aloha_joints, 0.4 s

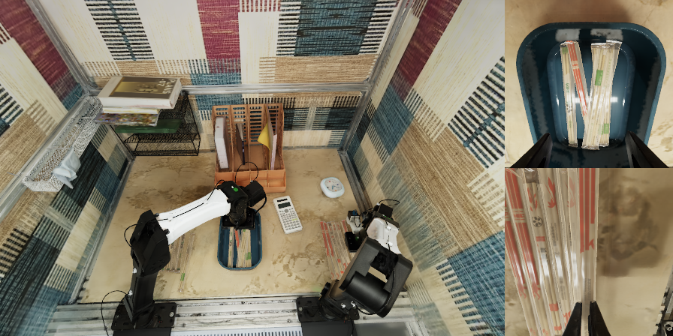R joints -38 81 45 -49 -5 -37, 191 -439 48, 11 2 -99, -2 -100 -2, 9. L joints -53 117 104 -73 -5 -51, 262 -13 115, 9 1 -100, -2 -100 -1, 69. Camera -112 -59 915, 63 -1 -77, -3 -100 -1
[-0.932, 2.046, 1.819, -1.272, -0.096, -0.895, 0.75, -0.672, 1.408, 0.785, -0.855, -0.089, -0.650, 0.09]

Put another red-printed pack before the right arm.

[-0.932, 2.046, 1.817, -1.272, -0.096, -0.895, 0.77, -0.684, 1.446, 0.737, -0.729, -0.122, -0.692, 0.00]
